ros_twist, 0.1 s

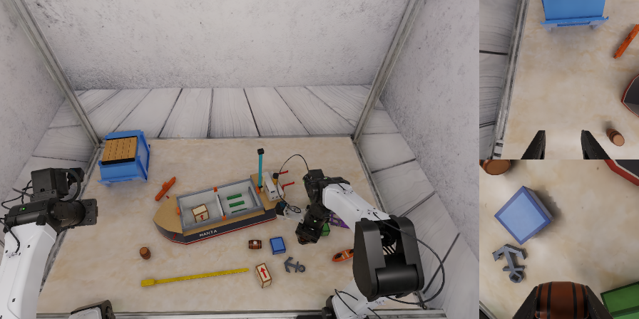R 247 -256 61, -5 14 -99, 87 -47 -11, 42. L 263 372 200, 53 13 -84, 12 -99 -8, 33. Camera -136 -49 865, 66 -1 -75, -2 -100 -1

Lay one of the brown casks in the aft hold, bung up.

right_twist: {linear: {x: -0.018, y: -0.025, z: 0.005}, angular: {x: -0.67, y: 0.07, z: 0.06}}
right_gripper: {position: 0.031}
left_twist: {linear: {x: 0.000, y: 0.000, z: 0.000}, angular: {x: 0.00, y: 0.00, z: 0.00}}
left_gripper: {position: 0.034}
